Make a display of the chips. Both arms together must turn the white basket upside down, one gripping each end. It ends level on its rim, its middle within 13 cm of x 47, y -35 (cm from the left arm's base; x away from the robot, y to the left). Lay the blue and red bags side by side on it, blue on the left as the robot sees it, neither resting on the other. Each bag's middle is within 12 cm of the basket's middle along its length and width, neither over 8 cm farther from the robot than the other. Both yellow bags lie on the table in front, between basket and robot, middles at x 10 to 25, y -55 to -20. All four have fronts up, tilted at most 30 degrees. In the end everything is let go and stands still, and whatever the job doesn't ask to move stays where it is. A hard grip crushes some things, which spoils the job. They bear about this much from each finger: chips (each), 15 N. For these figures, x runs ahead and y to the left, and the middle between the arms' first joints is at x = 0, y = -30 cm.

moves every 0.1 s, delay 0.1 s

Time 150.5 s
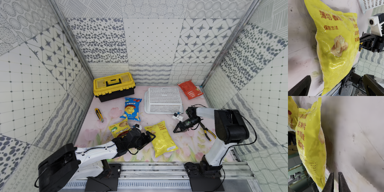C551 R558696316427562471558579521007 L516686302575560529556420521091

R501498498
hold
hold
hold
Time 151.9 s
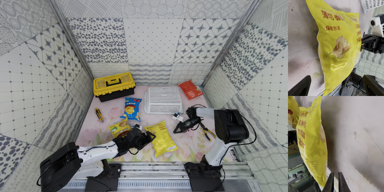C551 R558696315426561471557580520007 L517690302573562528558422522091

R495509499 L515505506502501497500
R493508497 L517501508503501496500
R492508495 L518499508502501496500
R492508496 L518499508502500497500
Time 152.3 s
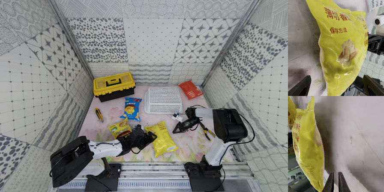C551 R557698316426561472558579520007 L520692303574562527558422522091

R494507497 L518498508502500497500
R495505497 L518499507
R496503498 L517500508
R496502497 L516500508
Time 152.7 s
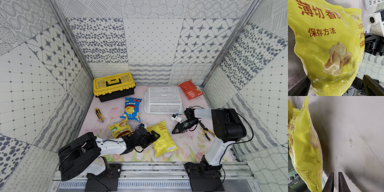C551 R556700315427562472558579520007 L525692305575560526557420520091

R496501497 L514500508
R497501497 L513500507
R497501497 L511497506
R498500498 L510496505
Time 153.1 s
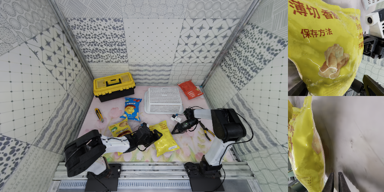C551 R556700315426562472558579520007 L529692306575560527557420520091

R499500499 L509493505
L508494504
L507495504
L507493503
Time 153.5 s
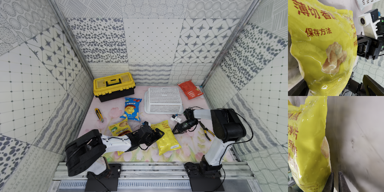C551 R555700315426561472558579519007 L532689308576559527556419519091

L508489504
L510485504
L511480505
L512476506
